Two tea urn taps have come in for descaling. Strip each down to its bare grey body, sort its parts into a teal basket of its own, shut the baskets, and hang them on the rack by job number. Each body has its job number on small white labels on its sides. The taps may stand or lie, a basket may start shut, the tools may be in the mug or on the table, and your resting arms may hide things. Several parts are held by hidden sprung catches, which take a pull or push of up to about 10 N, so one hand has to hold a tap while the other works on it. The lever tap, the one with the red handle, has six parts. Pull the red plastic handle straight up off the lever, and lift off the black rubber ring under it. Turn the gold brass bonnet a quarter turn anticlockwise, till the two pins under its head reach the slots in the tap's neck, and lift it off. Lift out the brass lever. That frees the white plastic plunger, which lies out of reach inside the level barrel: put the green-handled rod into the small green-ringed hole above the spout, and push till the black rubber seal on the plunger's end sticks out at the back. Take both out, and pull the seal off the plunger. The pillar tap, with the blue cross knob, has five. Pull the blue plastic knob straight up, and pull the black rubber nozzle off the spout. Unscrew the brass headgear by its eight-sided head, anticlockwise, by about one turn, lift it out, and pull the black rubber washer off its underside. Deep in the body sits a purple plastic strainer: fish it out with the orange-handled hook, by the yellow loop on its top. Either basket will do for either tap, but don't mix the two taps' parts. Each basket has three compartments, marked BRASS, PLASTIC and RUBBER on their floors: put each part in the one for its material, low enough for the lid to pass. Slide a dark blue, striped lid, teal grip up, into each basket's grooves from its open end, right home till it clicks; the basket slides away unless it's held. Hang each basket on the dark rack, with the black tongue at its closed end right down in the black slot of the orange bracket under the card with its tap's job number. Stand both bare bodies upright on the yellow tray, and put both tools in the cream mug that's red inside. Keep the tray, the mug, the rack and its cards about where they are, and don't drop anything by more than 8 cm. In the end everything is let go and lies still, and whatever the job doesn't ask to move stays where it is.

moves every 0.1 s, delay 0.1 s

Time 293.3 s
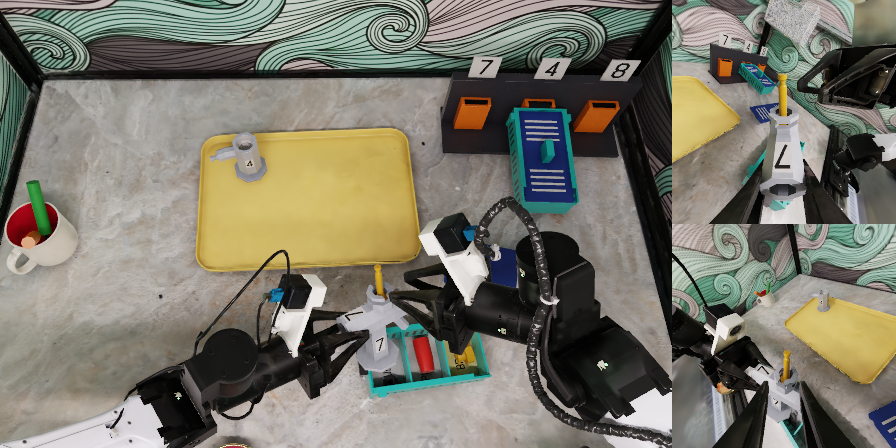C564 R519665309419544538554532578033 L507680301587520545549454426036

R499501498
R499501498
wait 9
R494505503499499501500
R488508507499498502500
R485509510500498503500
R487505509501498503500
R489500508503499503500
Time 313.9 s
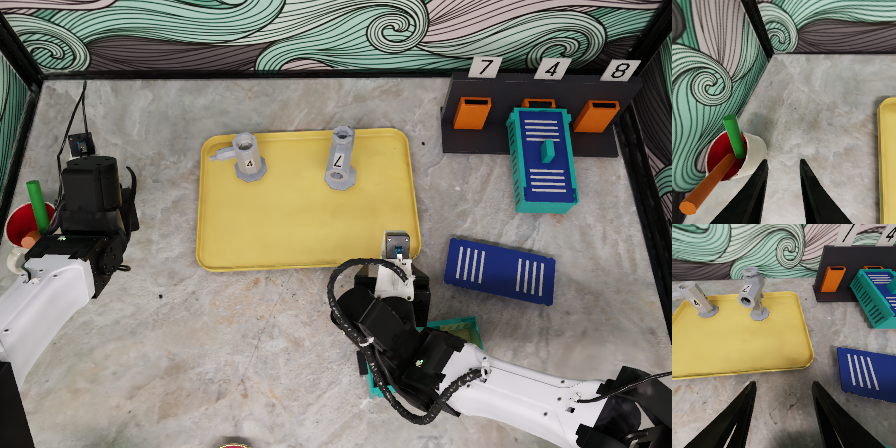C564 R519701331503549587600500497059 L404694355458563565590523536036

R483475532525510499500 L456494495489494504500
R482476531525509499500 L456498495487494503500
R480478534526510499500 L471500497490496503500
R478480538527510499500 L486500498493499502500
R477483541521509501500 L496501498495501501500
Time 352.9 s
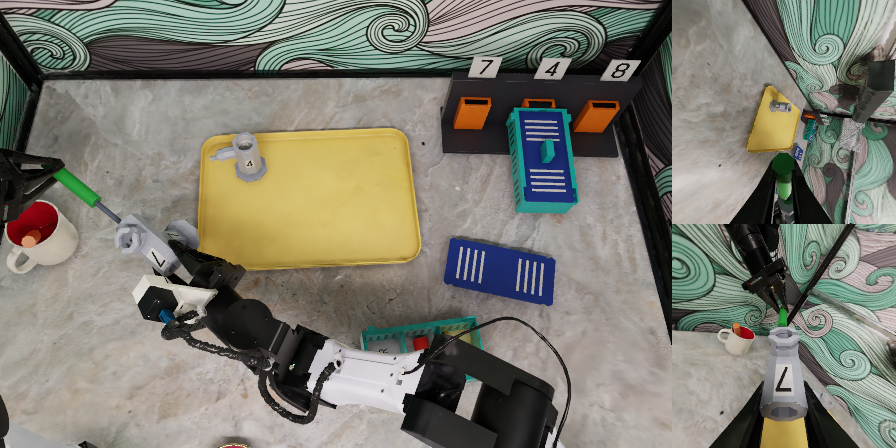C564 R443675324426499568558447562036 L407667351561552560544415529018

R497490501 L498497504497503493490
R499494501 L493498507499502496490
R500498501 L489498512501501499490
L490501510
L491503509
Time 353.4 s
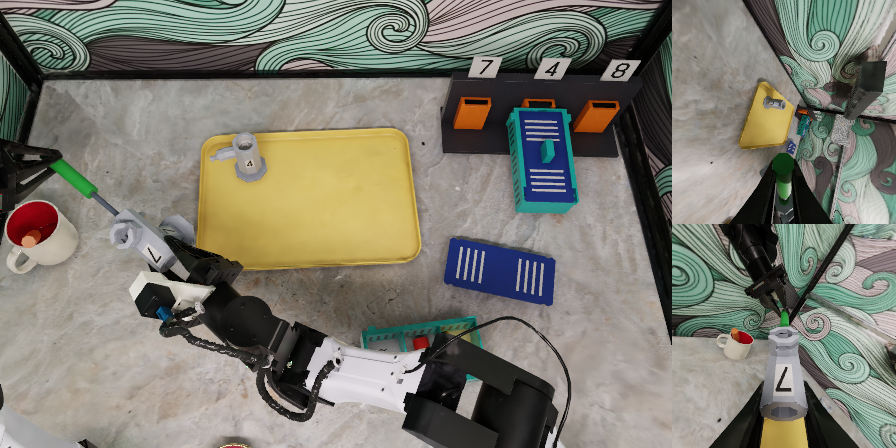C564 R442673325426496567559448562036 L406665353565549558539413529018

L492504510
L492505512
L492505511
L492505511
L493504511
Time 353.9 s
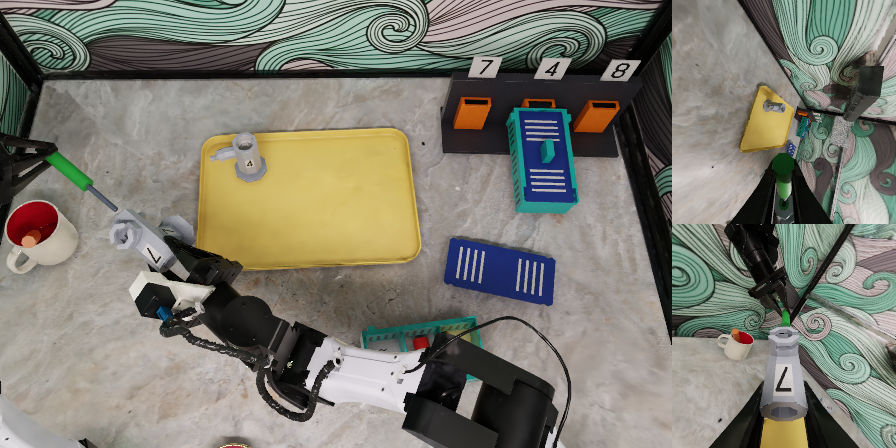C564 R442673324426496567559448562036 L404665356565549558539413529018

L494505508
L496505506
L497505504
L497505504
L497504504
L497505504
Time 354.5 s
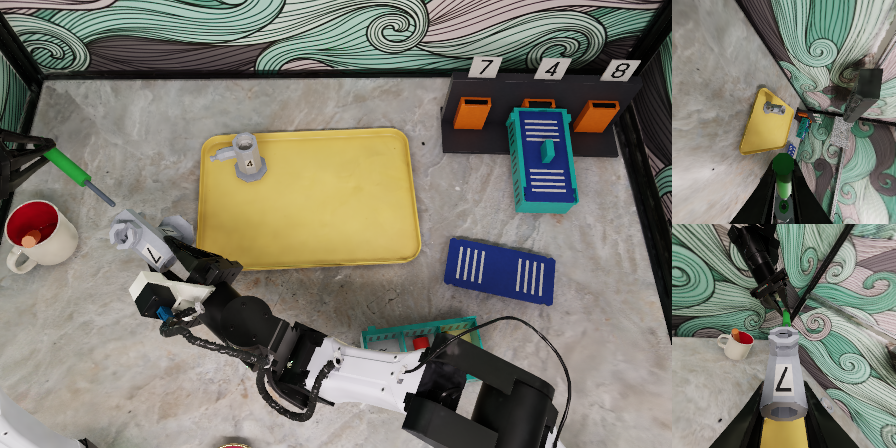C564 R442673324426496567559448562036 L403665357565549558539413529018

L497504503
L498503501
hold
hold
hold
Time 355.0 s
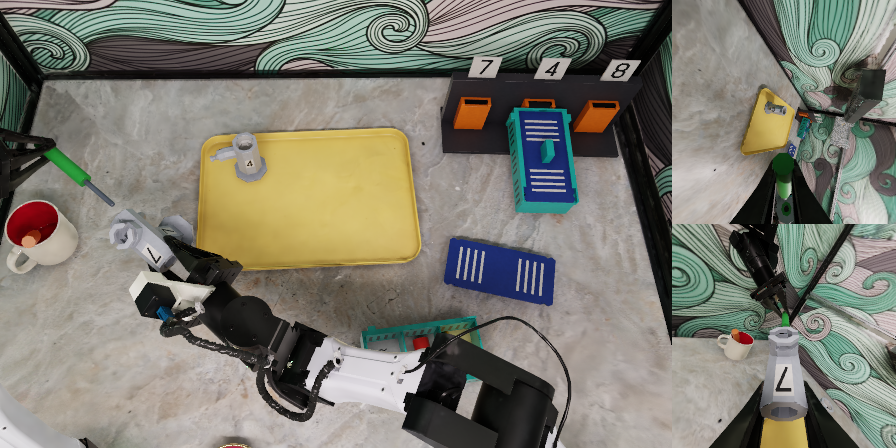C564 R442673324426496567559448562036 L403667358566549557539413529018

hold
hold
L502499497499501501490
L504498494498501501490
L505497492498501502490
L504498492497501502490
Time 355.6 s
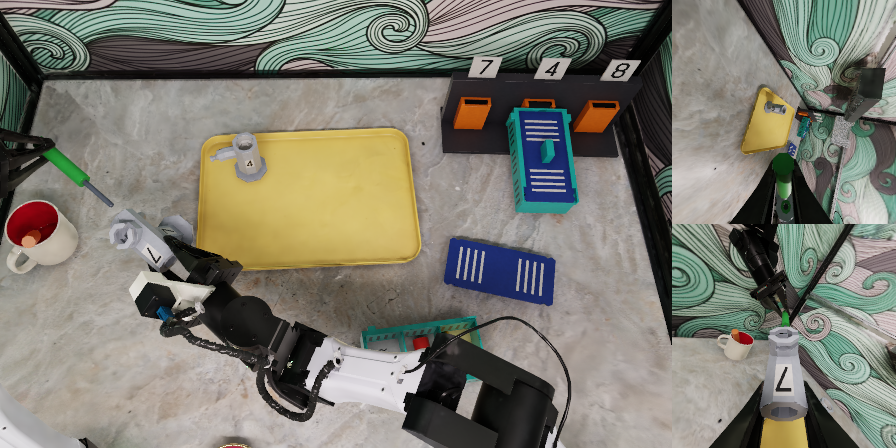C564 R442672324426496567559448562036 L403666357566549557539413529018

L506498492498501503490
L507498492499500503490
L508499491499500503490
L507499491499499503490
L505498492500499504490
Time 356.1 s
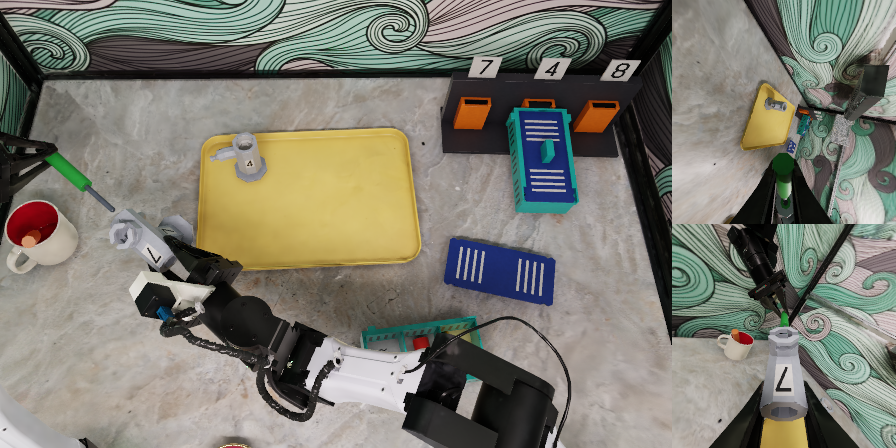C564 R442672324426496567559448562036 L404666356567550555539413531018

L504498494500499504490
L503498496500499504490
L503499496499499503490
L503499496499499503490
L503499497
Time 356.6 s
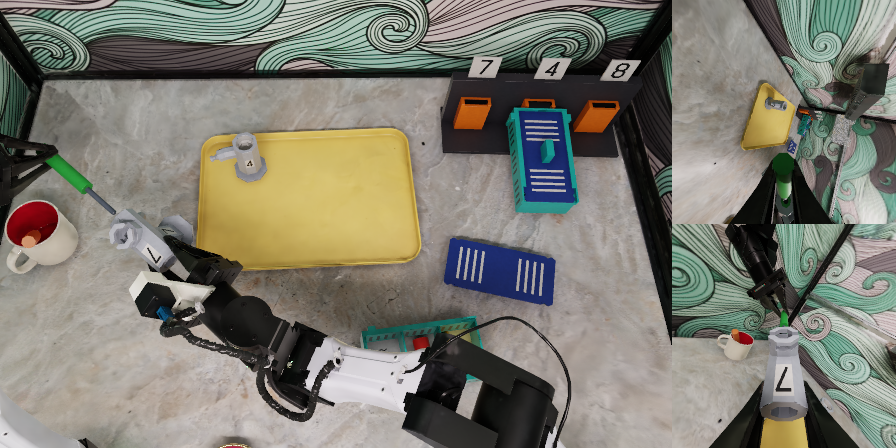C564 R442672324426496567559448562036 L404666355566550556540413530018

L502499498
hold
L500502500
hold
hold
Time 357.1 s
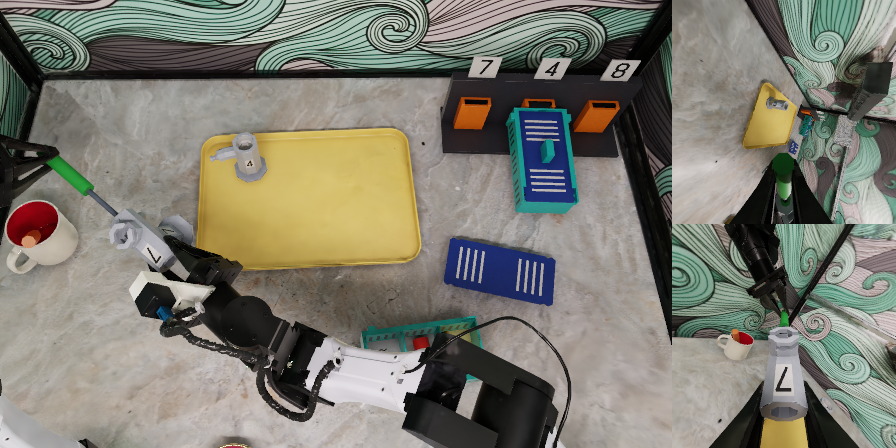C564 R442672324426496567559448562036 L405666354565552556542415531018

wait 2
L503499499
L505499498501500500490
L506499496
L506497495
L506497494
L507499493
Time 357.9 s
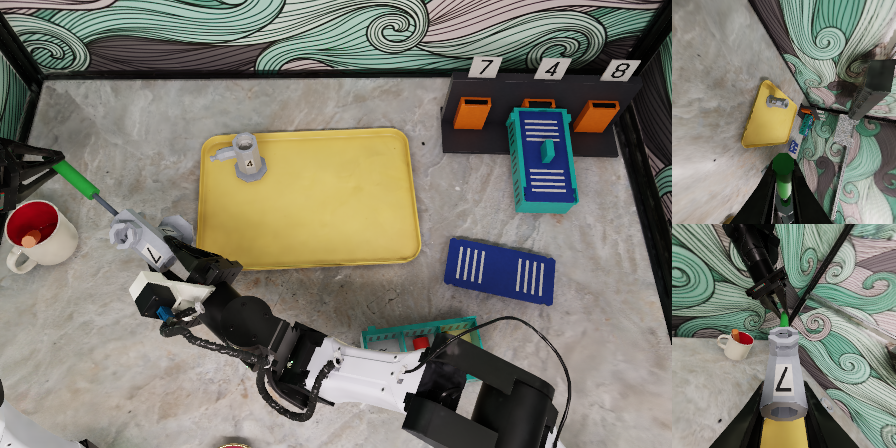C564 R442673324426496567559448562036 L407666353565552556542415531018

L511502491498501499490
R499498500 L513503489496501498490
R499497500 L516505487493502496490
R499497500 L519507484491502495490
R499495501 L525508480490503493490
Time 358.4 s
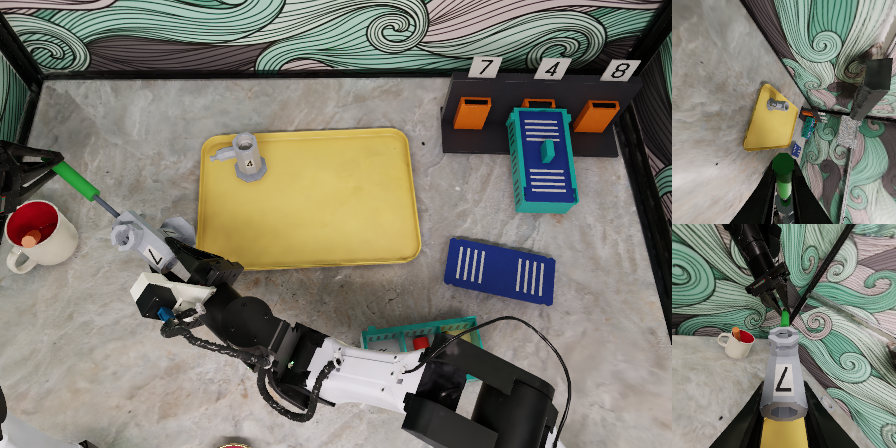C564 R442674324426497567558448562036 L407666352562552559544415529018

R499495501 L529509477490504492490
R499493501 L529507478490504491490
R499490502501500503490 L533507476488505489490
R499489503501500503490 L536507474487505488490
R499488503501500504490 L538508472486506487490
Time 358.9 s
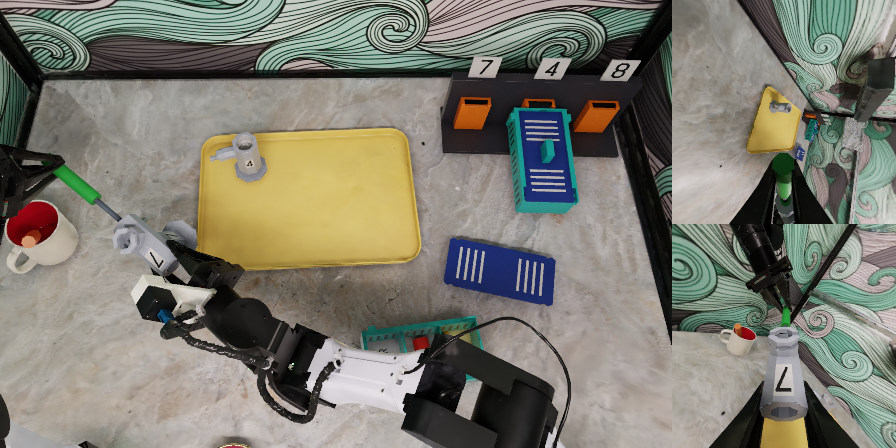C564 R442675324426499567557447563036 L407666351558553561548416527018

R499487503502500504490 L538508472486506486490
R499485503502500505490 L540508471484506484490
R499484503502500505490 L542510469483507483490
R498484503502500505490 L544510468482507482490
R498483504502500505490 L546510467482507481490
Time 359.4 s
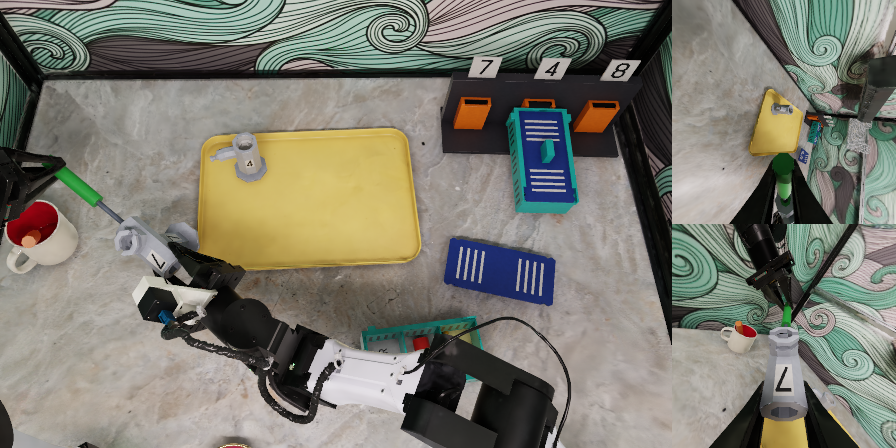C564 R443677324426501567556447563036 L407666351556554564550418526018

R498481504502500506490 L547510466481507481490
R498481504503500506490 L546509467481508480490
R498479503503500507490 L545509468481508480490
R498485503502500504490 L524501481489504486490
R498489502501500503490 L511497489495502490490
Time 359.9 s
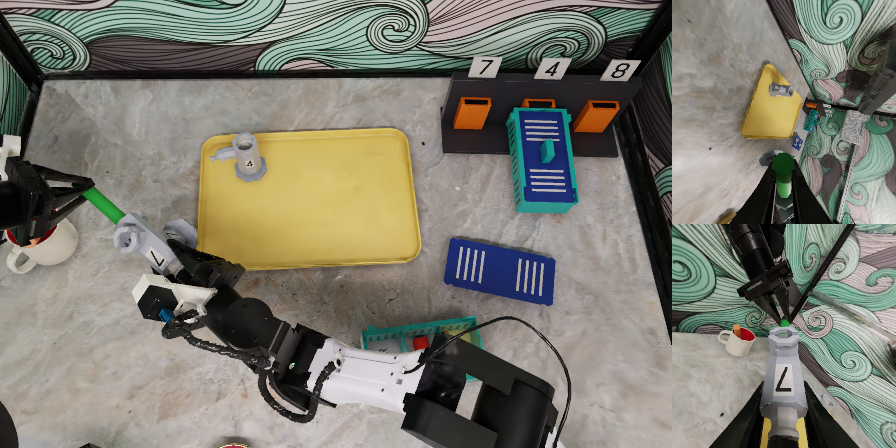C564 R443675324426498567558447562036 L417670344564555554544417534018

R498491502 L510497491496502492490
R498491502 L510497491496502492490
R499493502 L510498491496502493490
R499493502 L510499491496502494490
R499493502 L511499491496502494490
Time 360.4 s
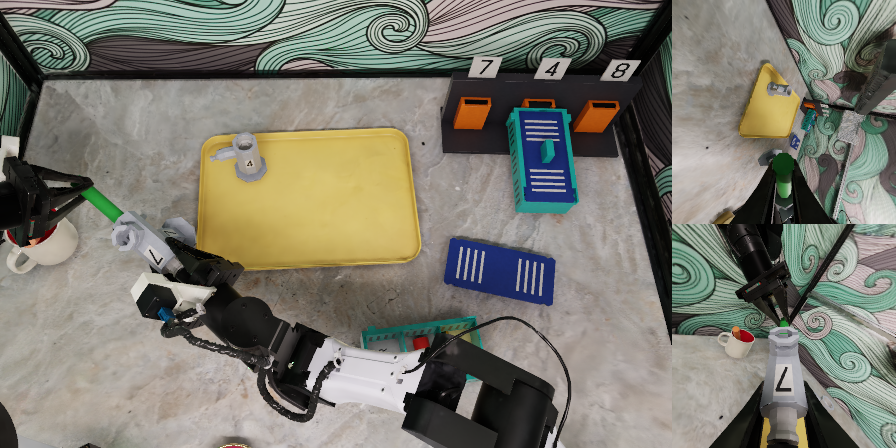C564 R442674324426497567558448562036 L417669344564554554542416534018

R499494501 L504497497498502495490
R499495501 L498496502499502496490
R499495501 L494495506500501497490
R500497500 L495497506
R500502499 L492500507500501499490
R500504498 L490501508501501500490
R500504498 L489500510502501501490
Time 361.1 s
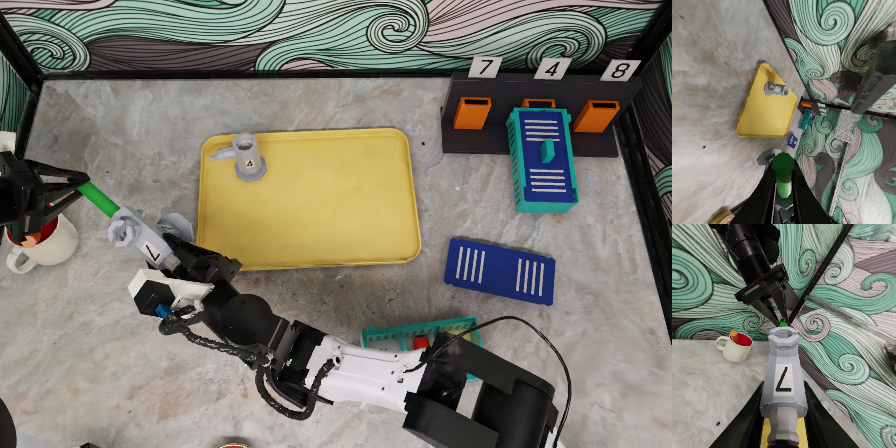C564 R442671325426495567559448562036 L416667345566553554540415534018

R500505498 L488500511503500502490
R500505498 L486500512504500502490
R500506498 L485500513504499503490
R500506498 L484500514504499503490
R500506498 L486501512504499503490
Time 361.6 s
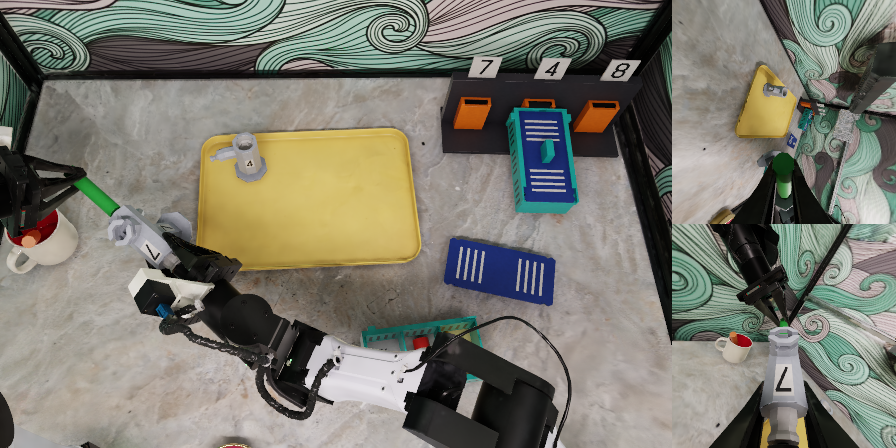C564 R442671325426495567560449562036 L415666347566552554540415533018

R500506498 L487502511504500503490
R500506498 L489502509503500503490
R500506498 L489502509503500503490
R501506499 L489503509503499503490
R501506500 L490503508503499502490
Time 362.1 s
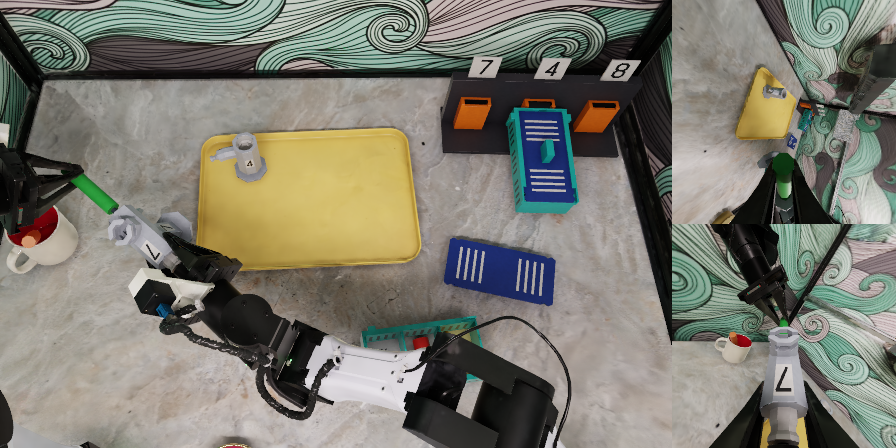C564 R442671325426495567560449561036 L414666347566552554541414532018

R501505500 L491503507502499502490
R500503500 L494502505
L496500504
L498500502
hold
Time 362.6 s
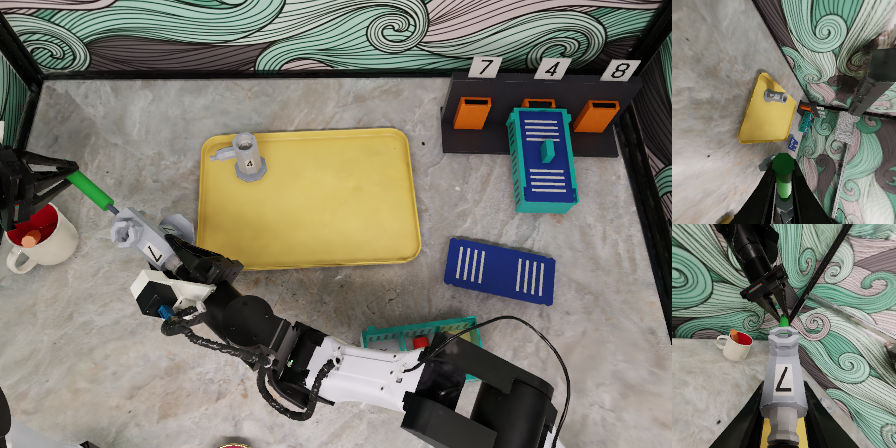C564 R442672325426495567560448562036 L412666349565551556541414530018

hold
hold
L488498510
L477496519
L479496517
L479498515
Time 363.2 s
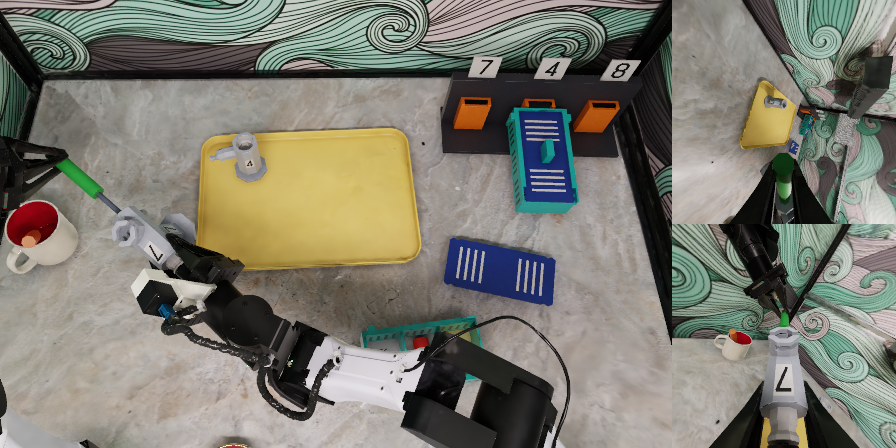C564 R443673325427496568560449561036 L407665354564551557543414529018

L481496513497501498490
L486495510497502498490
L494498501496501497490
L505501492495501495490
R507508509494494500490 L497501492501501502490
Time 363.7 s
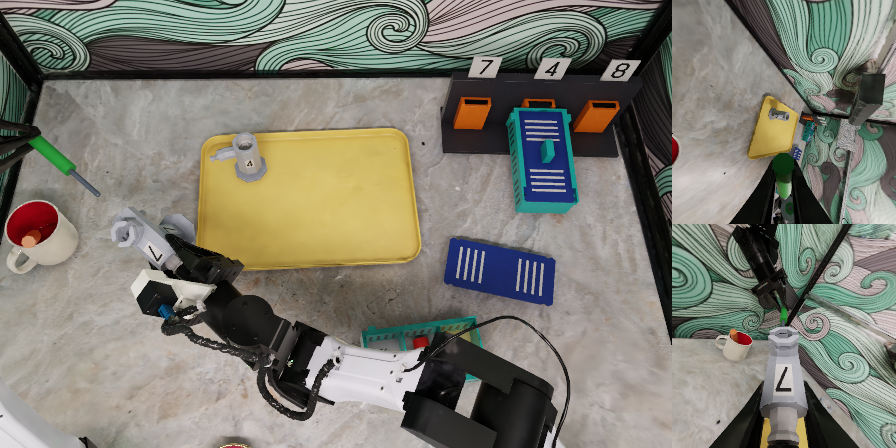C564 R442672325426496568560448562036 L398664361563552558545415528018

R514516519489489501490 L486501496508500509490
R521524527484485501490 L476503497512500514490
R526525532481484501490 L472503498515499518490
R523523528480481502490 L472497500517500521490
R518523520479478503490 L473494501518500523490
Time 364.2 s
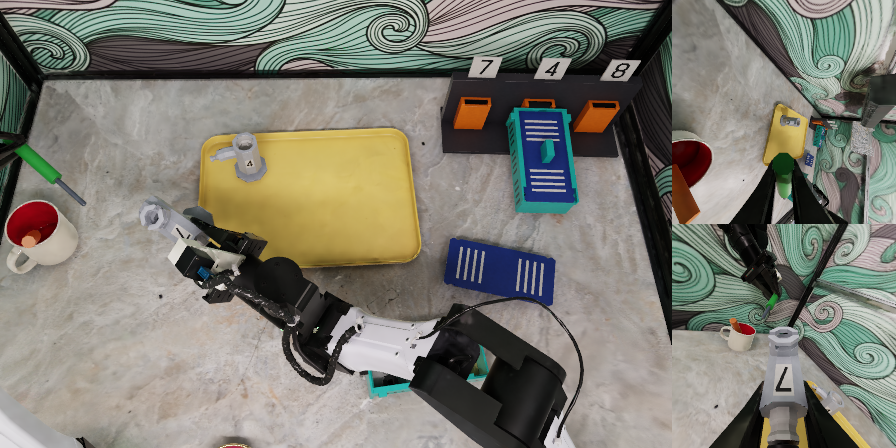C564 R449680335419503559553459575036 L389669361555555563555419522018

R515527514479476502490 L473492503519501524490
R513535513478476501490 L472495504518501525490
R511543513477476500490 L472496506518501525490
R510544512477477500490 L468497506518500525490
R505530505482482500490 L472494502514499519490
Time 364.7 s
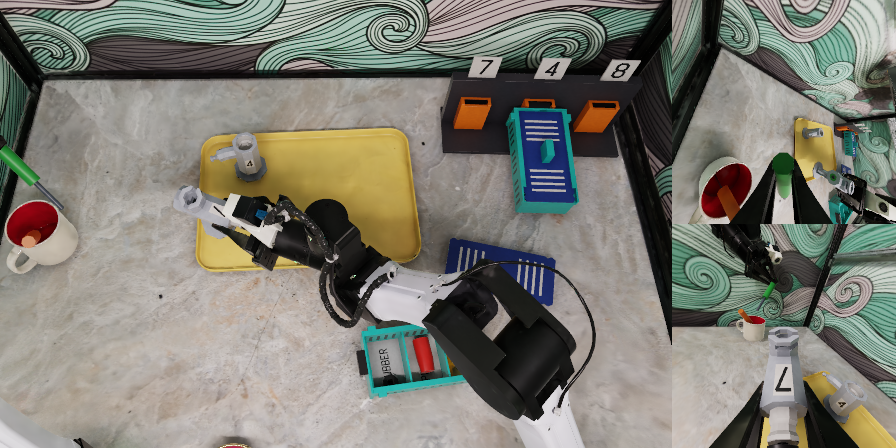C564 R458690346408510537535481592036 L380672364542555572575435506018

R503524500485484501490 L471495502513498519490
R500521498487486501490 L471497501513498518490
R500522500488487501490 L469498501513497518490
R501523500491491500490 L478499500512499518490
R503520501494495499490 L485500499511500517490
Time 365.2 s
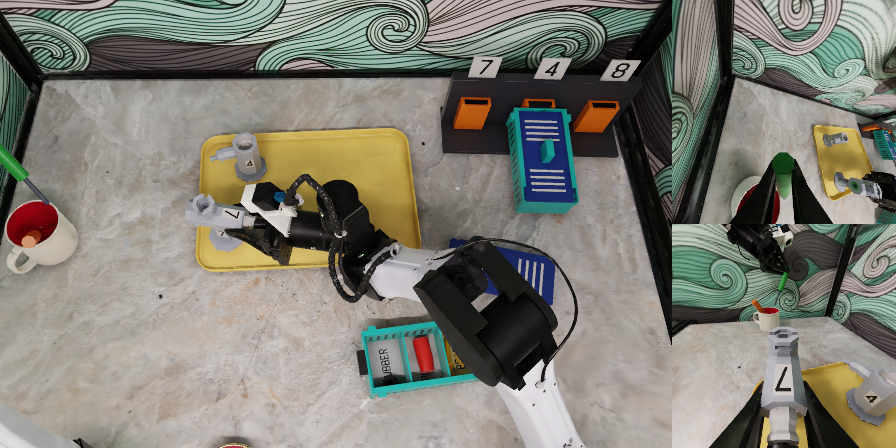C564 R459699347403513519519497598036 L375674367532553579588452496018

R502514501496497499490 L491499498511500516490
R500508501 L495496498509500512490
R500508502 L497489499507500509490
R501510503 L499482500507501507490
R501512503 L501482499506501505490
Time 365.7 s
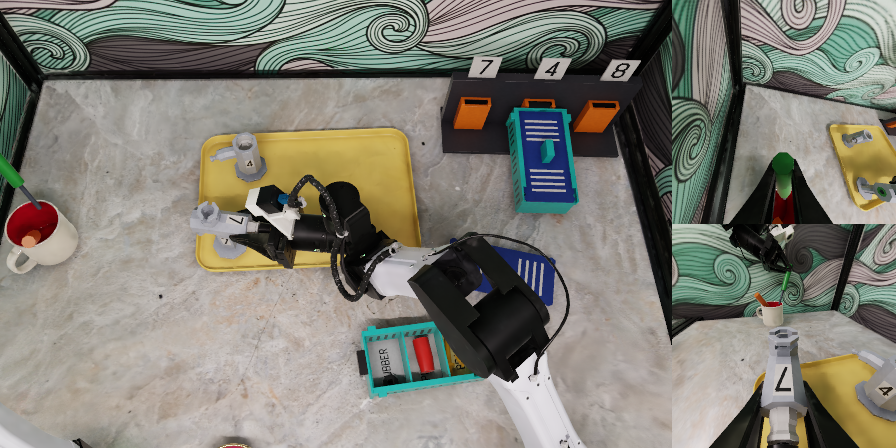C564 R460704347402514516516501599036 L372679367526551582593464493018

R501513503 L502483498505500504490
R501511503 L502483498504500503490
R501508503 L502486498503500502490
R501506503 L502492499
R501506503
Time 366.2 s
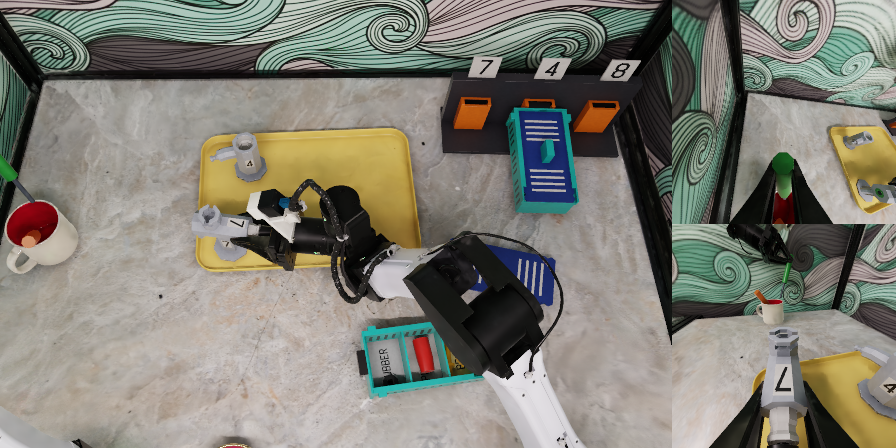C564 R460706347402513516516500599036 L372674367524549584594468491018

R501506503 L501503499
R501506503 L501503499
R502506502 L501502500
R502506501
R501506500
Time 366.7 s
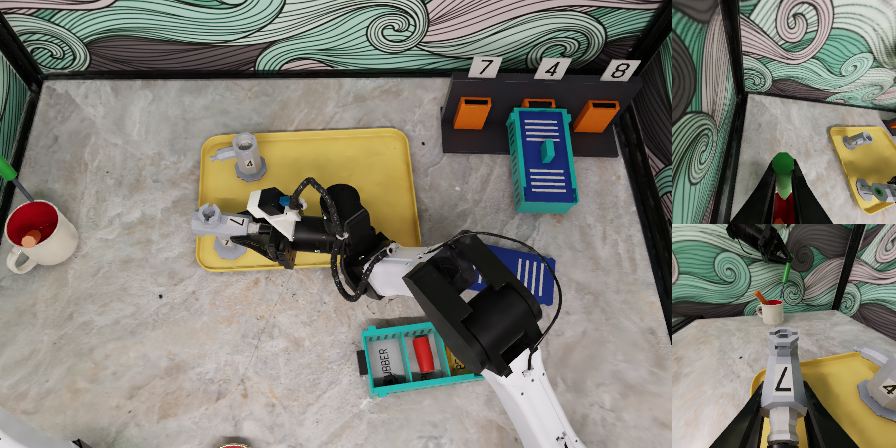C564 R460706347402513515515500599036 L372674367524549584594468491018

R501506500
R501506500
R501506500
R501506500
R501505500
R501505500
R501505500
R501505500
R501505500
R501505500
R501505500
R501505500
R501505500
R501505500
R501505500
R501505500
R501505500
R501505500
R501504500
R501504500
R500504500
R501504500 L503510494
R501504500 L506519488
R501504499 L510528485
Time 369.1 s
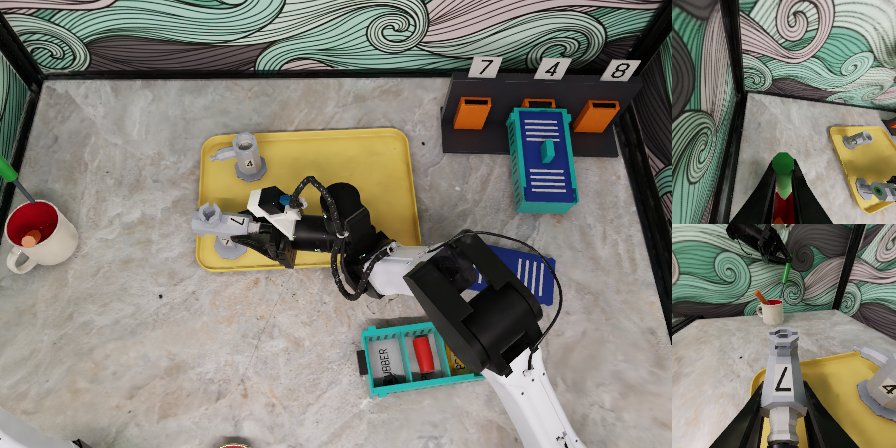C564 R460706348402513515515501599036 L373676366525549583594467492018

R501504499 L509524486
R500504499 L507515490506500504490
R500504499 L505511492507500505490
R500504499 L505512492507500505490
R500504499 L505513492507500505490
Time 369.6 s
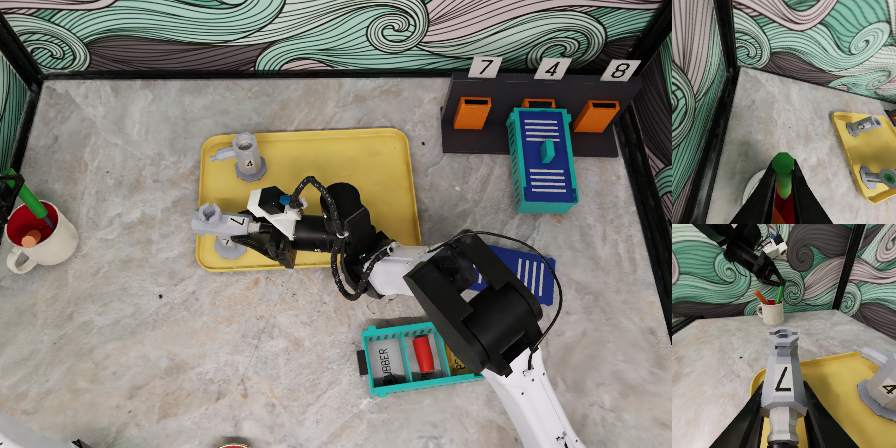C564 R460706348402513515515501599036 L378692360527552581593463493018

R500504499 L502504496507500505490
R500504499 L499494500506500505490
R500504499 L498492501505500504519
R500504499 L499493500504500503519
R500504499 L499494500503500503515
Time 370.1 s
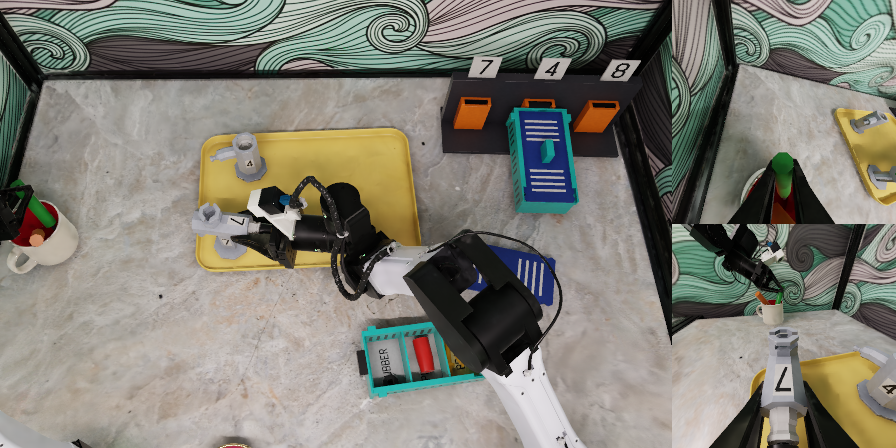C564 R460706348402513515515501599036 L379696359526550583593465492027

R500504499 L500495499502500502500
R500504499 L500495499
R500504499 L500495499
R500504499 L500497499
R500504499
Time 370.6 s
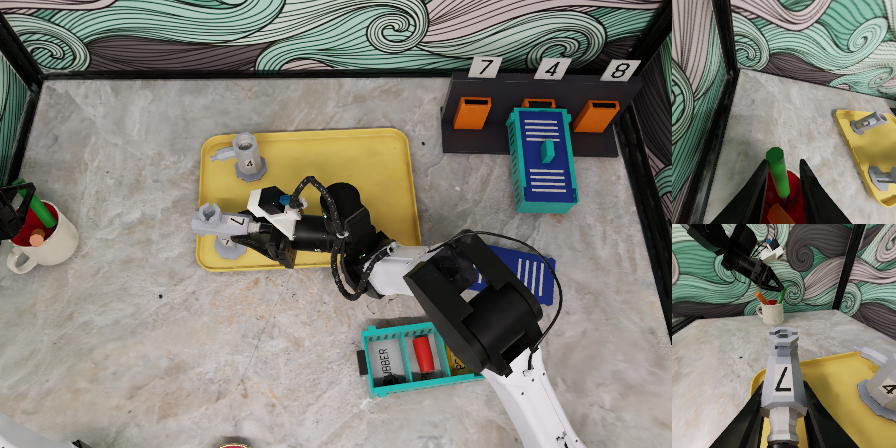C564 R460706348402513515515501599036 L379694359525548584594467491035

R500504499 L497490490
R501504499 L494479480
R500504499 L492468472
R500504499 L494465470
R500504499 L512475471500508500516
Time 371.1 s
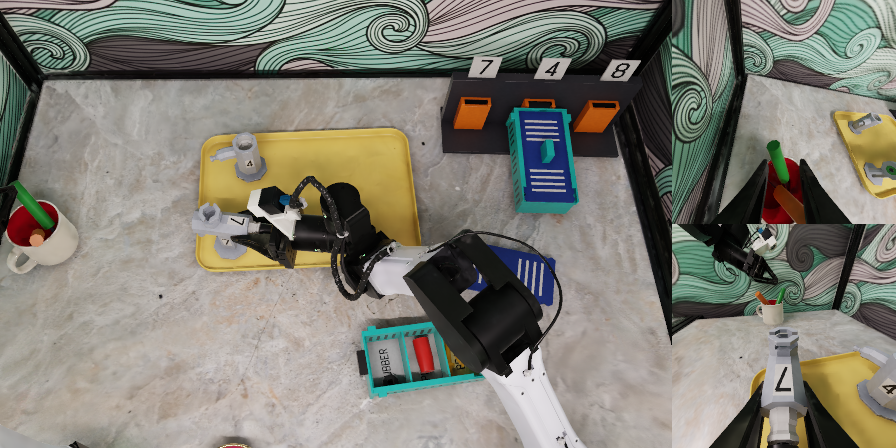C564 R460706348402513515515501599036 L375687353522548585595469493035

R500504499 L528485473501513501516
R500504499 L538494475501516501509
R501504499 L546503478501518501500
R500504499 L550508482501518501500
R500504499 L551509486501518501500
